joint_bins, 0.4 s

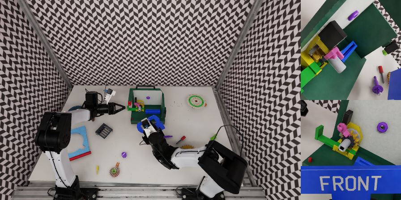R joints 53 89 30 43 34 -9, 313 -44 145, 92 30 -25, 36 -88 30, 27. L joints -5 114 66 14 66 -13, 439 112 135, 25 -94 -24, -63 -35 70, 20. Camera -109 -52 870, 64 0 -77, 0 -100 0

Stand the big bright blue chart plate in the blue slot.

127 168 155 163 160 140 0 128 128 128 128 128 128 53
